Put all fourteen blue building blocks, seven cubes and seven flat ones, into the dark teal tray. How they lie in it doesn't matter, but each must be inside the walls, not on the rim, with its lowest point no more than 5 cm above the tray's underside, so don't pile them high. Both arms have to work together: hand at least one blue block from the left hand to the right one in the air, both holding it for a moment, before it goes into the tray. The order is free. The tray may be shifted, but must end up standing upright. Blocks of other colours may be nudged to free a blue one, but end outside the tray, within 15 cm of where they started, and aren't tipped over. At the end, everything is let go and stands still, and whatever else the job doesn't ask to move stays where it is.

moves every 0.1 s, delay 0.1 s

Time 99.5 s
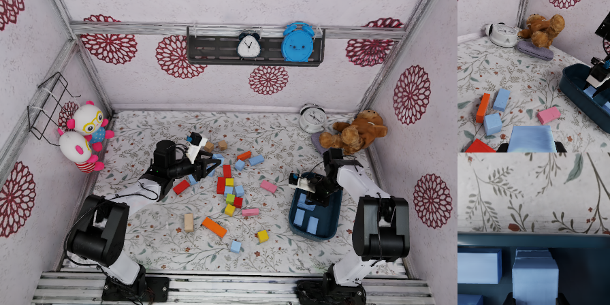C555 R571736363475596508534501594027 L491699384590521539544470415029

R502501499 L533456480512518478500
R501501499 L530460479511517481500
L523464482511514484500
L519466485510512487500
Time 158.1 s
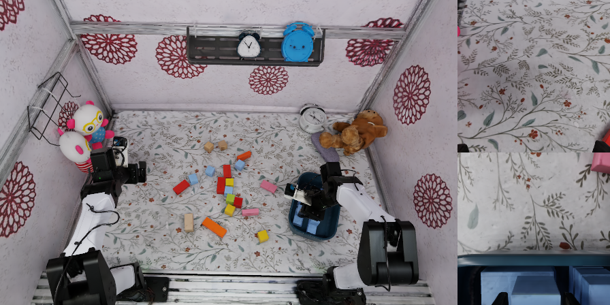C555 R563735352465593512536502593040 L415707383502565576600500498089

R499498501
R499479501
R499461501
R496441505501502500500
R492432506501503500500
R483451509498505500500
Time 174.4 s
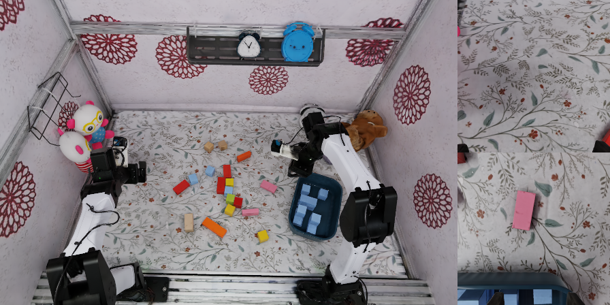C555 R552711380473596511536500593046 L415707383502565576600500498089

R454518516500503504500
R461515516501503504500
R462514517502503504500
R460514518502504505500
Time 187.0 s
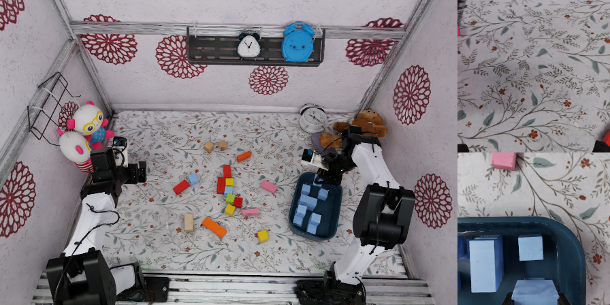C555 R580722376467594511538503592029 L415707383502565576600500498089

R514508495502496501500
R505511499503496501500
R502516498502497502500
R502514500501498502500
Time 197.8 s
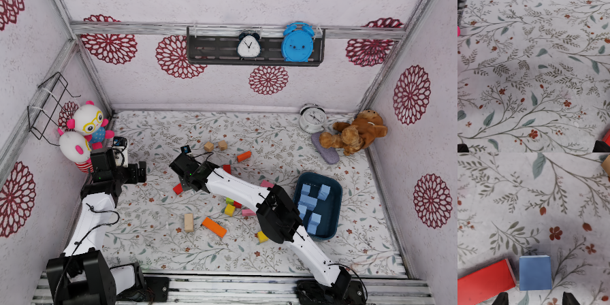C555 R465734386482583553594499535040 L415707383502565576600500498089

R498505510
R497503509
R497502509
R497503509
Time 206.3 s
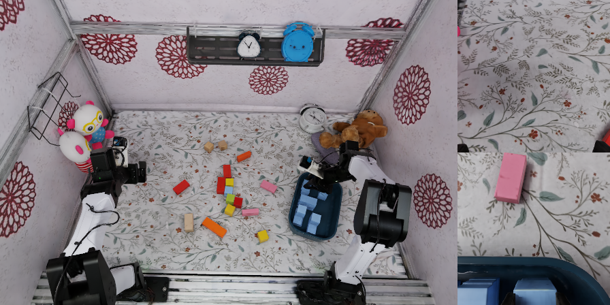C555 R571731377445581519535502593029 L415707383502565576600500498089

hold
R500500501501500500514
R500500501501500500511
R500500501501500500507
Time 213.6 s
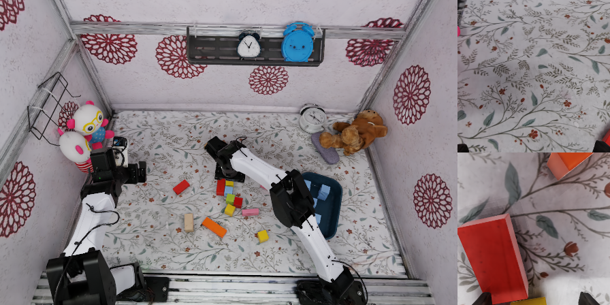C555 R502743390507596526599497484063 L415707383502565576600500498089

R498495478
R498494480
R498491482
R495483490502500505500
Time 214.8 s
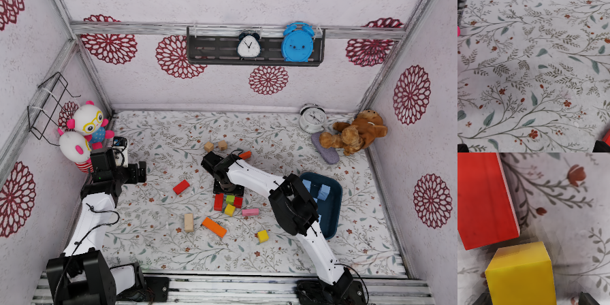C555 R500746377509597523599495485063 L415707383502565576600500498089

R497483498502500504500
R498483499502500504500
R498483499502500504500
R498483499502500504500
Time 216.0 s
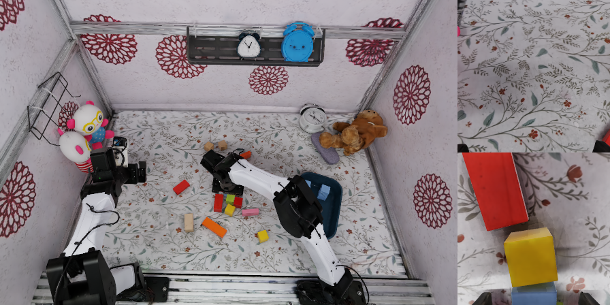C555 R499741376505597525599499485063 L415707383502565576600500498089

R501503500
R501503500
R501503500
R501503500
R501503500
R501502500
R501502500
R501502500
R500502500
R500502500
R500502500
R500502501
R500502501500501500494
R500502501500501500494
R500502500500501500487
R500502500500500500487
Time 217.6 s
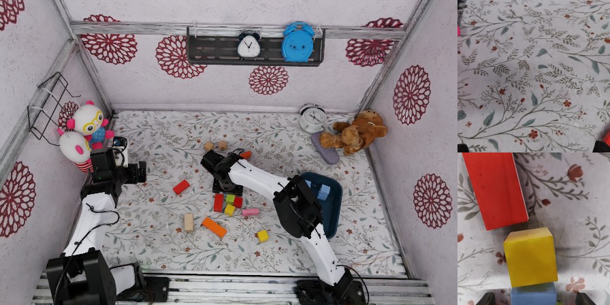C555 R500741376505597524599499485057 L415707383502565576600500498089

R500501500500500500487
R500501500500500500487
R501501500500500500487
R501501500500500500487
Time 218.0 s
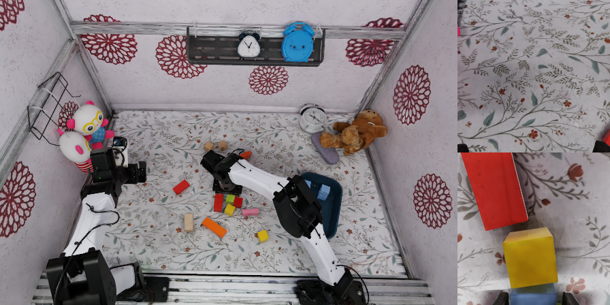C555 R500741376505597524599498485037 L415707383502565576600500498089

R501501500500500500487
R500500500500500500491
R500500500500500500493
R500499500500500500494
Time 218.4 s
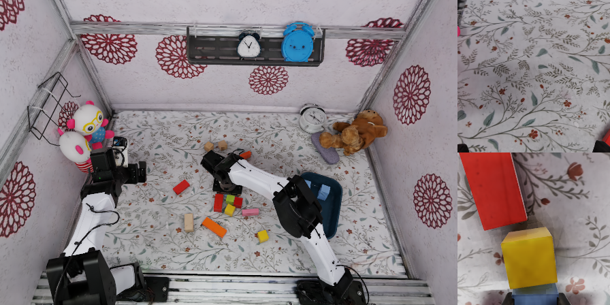C555 R500742376505597524599498485029 L415707383502565576600500498089

R500500500500500500494
R500481500500499500504
R500463500500498500500
R500441500500491501500
R502425500501484501500
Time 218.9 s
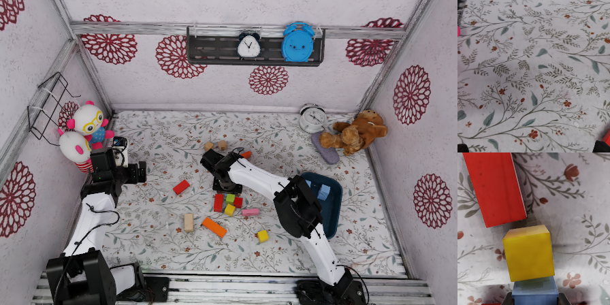C555 R499738376505597524599498486029 L415707383502565576600500498089

R521426493500477501500
R539428489500474501500
R551442487500474501500
R550458488501475502500
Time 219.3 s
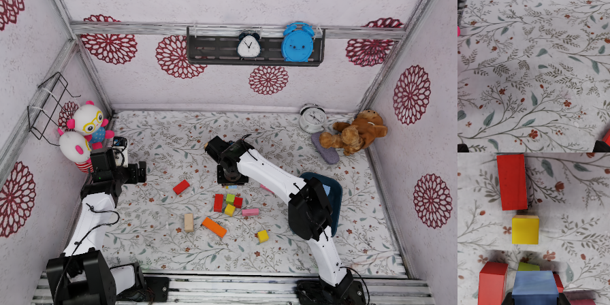C555 R505721375501597524600498506029 L415707383502565576600500498089

R540476488501476501500
R535486489501476502500
R533487493502475504500
R529485495504478505500
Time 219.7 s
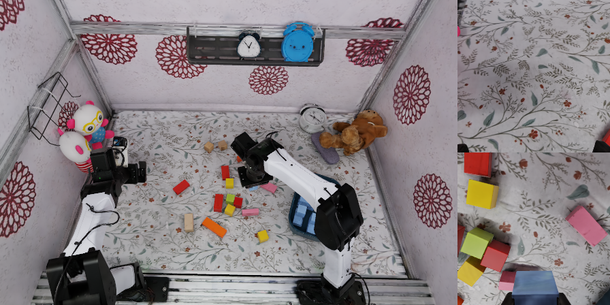C555 R521717370498598519596497526029 L415707383502565576600500498089

R530482497505477506500
R530483496505475506500
R527485496505477505500
R530486495505477505500
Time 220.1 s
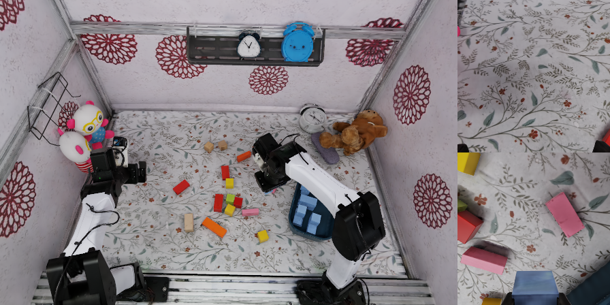C555 R536717367493598517589498546029 L415707383502565576600500498089

R530487493505476505500
R528488493504477505500
R530487493504476505500
R531488492504475505500
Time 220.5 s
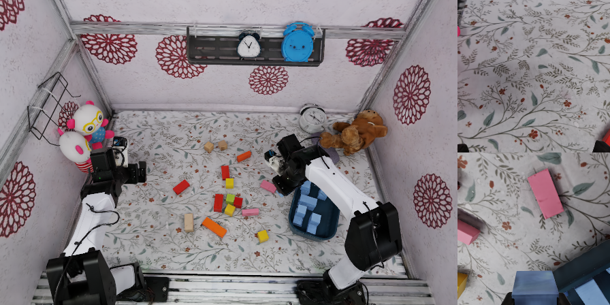C555 R547717365488598515579500561029 L415707383502565576600500498089

R530490490503476504500
R531490488503476504500
R532490487503475504500
R533491486503476504500
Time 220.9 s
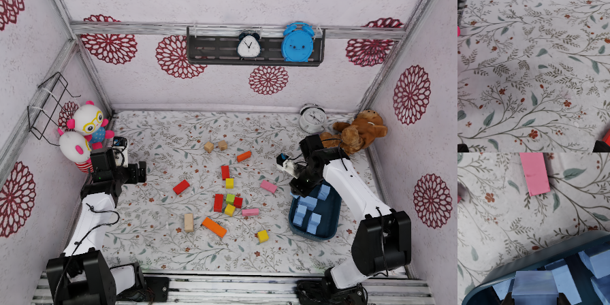C555 R558717363485598513568501573029 L415707383502565576600500498089

R534493485503476504500
R533497484502476504500
R534499484502476504500
R522497487502480504500
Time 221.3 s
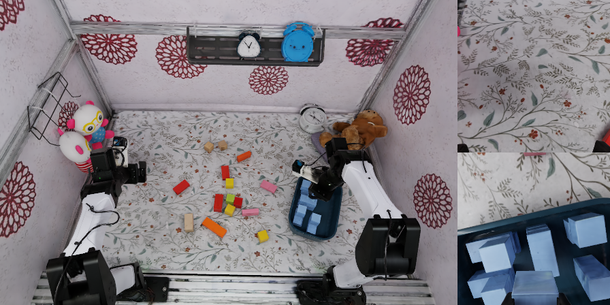C555 R572718360482598510554502584029 L415707383502565576600500498089

R517506488502483504500
R515516489502485504500
R517524489502487504500
R513516496503490504500
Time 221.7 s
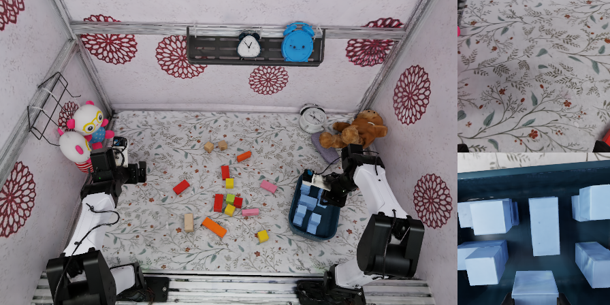C555 R581723356479598506542503590029 L415707383502565576600500498089

R504516501504492503500
R498515504504494503500
R496517502503497504500
R496514504503498504500
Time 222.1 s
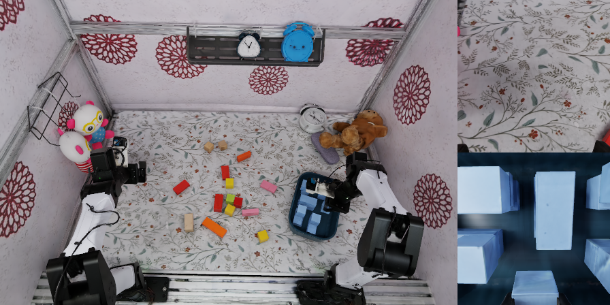C555 R584731354479598505536503593029 L415707383502565576600500498089

R496510505503499504500
R497507505503499503500
R496506503503500503500
R496506502502500503500
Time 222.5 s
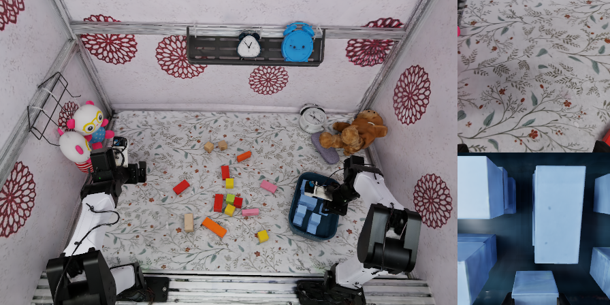C555 R584735355479598506535502593029 L415707383502565576600500498089

R496505501502500504500
R496505502502500504500
R496503501502500504500
R496500501501500503500
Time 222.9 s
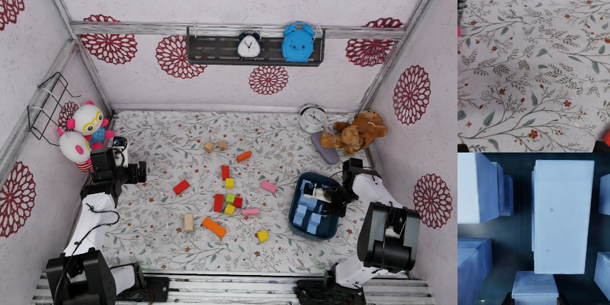C555 R584738354479597506535502594029 L415707383502565576600500498089

R496497502501500503500
R496496501501500503500
R496496501501500503500
R496496501501500503500
R496496501501500503500
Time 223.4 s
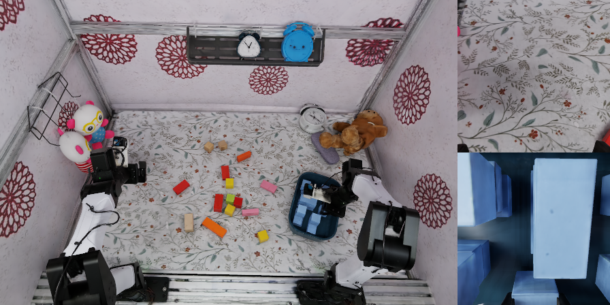C555 R584739355478597507535501594029 L415707383502565576600500498089

R497496501
R499497500
R500497500
R500497500
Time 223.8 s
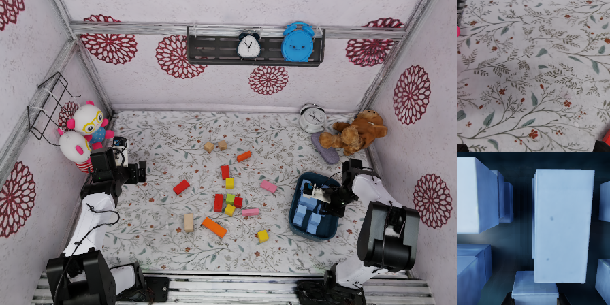C555 R583738355476597507535502593029 L415707383502565576600500498089

R500497500
R501497500
R501498501
R501498501
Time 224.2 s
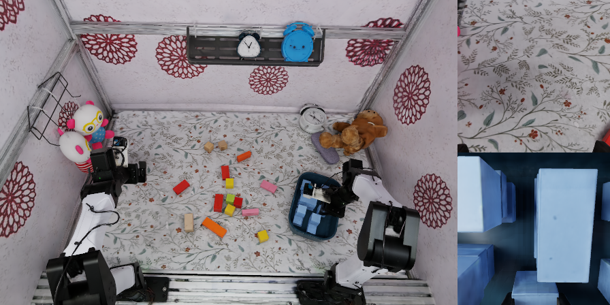C555 R583738354476597507535503593029 L415707383502565576600500498089

R501498502
R501498502
R501498502
hold
hold
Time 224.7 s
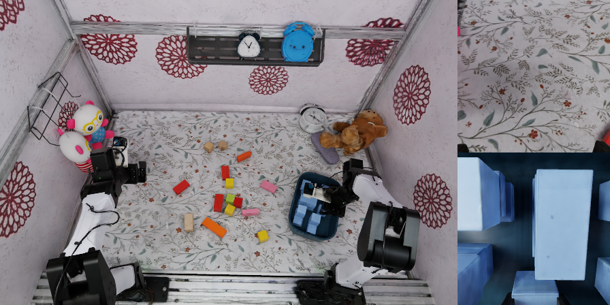C555 R583738355476597508535502594029 L415707383502565576600500498089

hold
hold
R500500500500500500514
R500500500500500500511
R500500500500500500507
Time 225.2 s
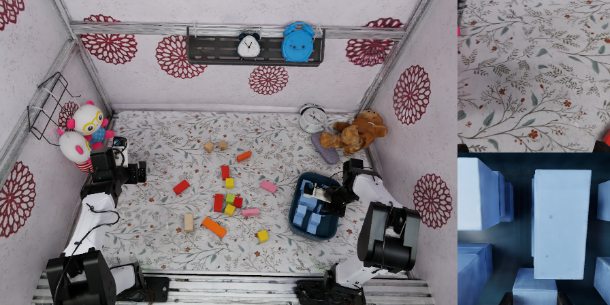C555 R583738355476597508535501594036 L415707383502565576600500498089

hold
hold
hold
R500487500
R500473500
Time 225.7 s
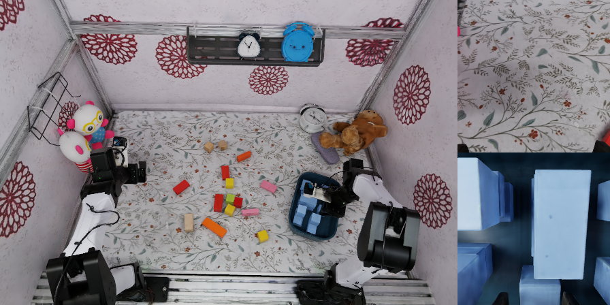C555 R583737355476597507535502594040 L415707383502565576600500498089

R499458500
R498452497
R496450493496500501540
R494451489494500501540
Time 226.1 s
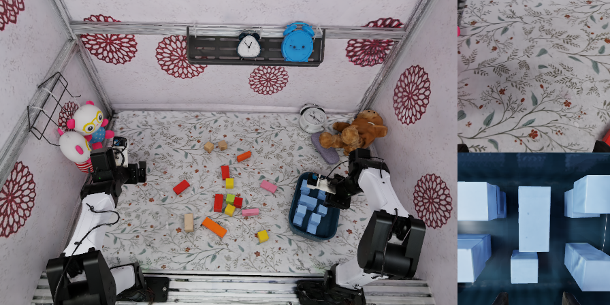C555 R584721359477596513535496593058 L415707383502565576600500498089

R493451488494500501531
R492450487493500501511
R493468487493500501506
R493487487493500502500
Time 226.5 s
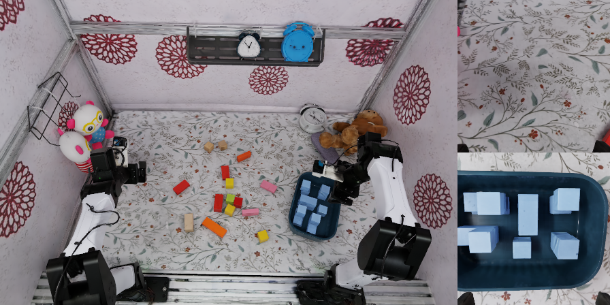C555 R584705359477596514535495593088 L415707383502565576600500498089

R493505487492500502500
R494507491494500501500
R495507495495500501500
R495507497496500501500
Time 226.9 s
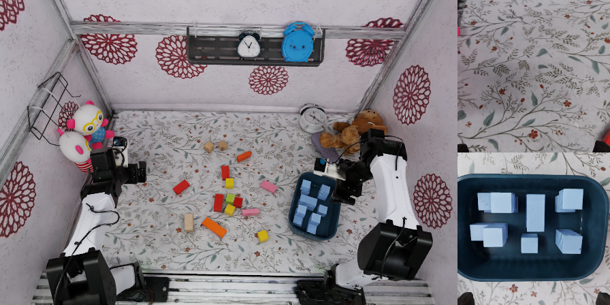C555 R583702357477597511535498594089 L415707383502565576600500498089

R496507497496500501500
R498507498497501501500
R499506499
R500504501
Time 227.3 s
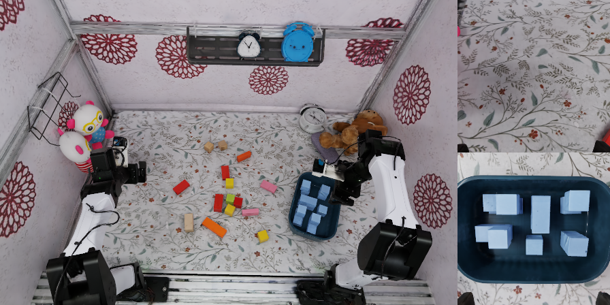C555 R582703356476597508535501594089 L415707383502565576600500498089

R500502502
hold
hold
hold
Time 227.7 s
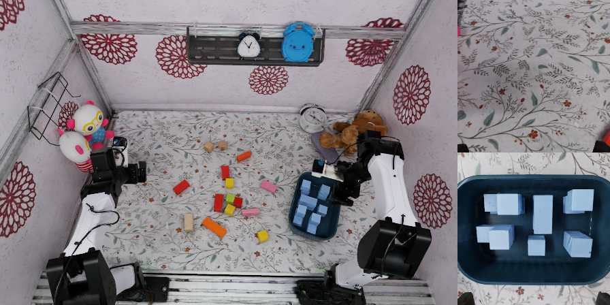C555 R582704356476597507536502593089 L415707383502565576600500498089

hold
hold
hold
hold
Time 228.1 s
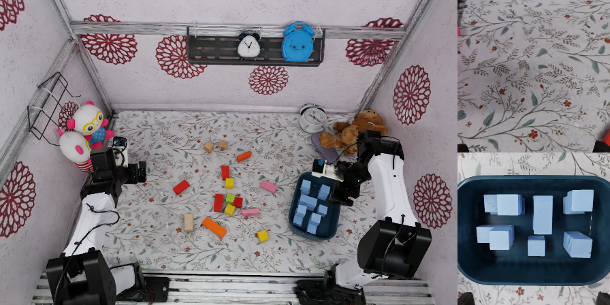C555 R582704356475597507536502593089 L415707383502565576600500498089

hold
hold
hold
hold
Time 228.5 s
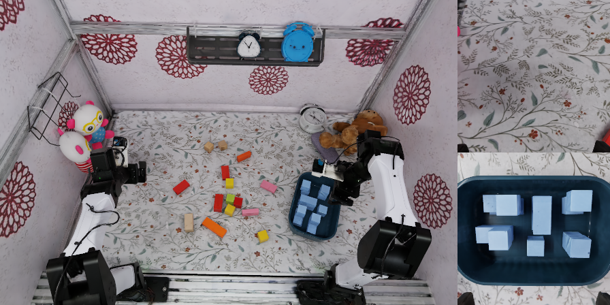C555 R582704356476597508536502593089 L415707383502565576600500498089

hold
hold
hold
hold
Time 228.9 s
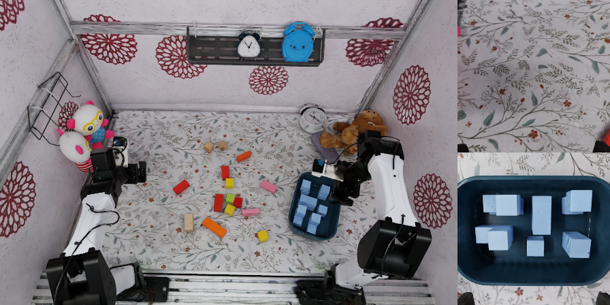C555 R582704356476597508536502593089 L415707383502565576600500498089

done
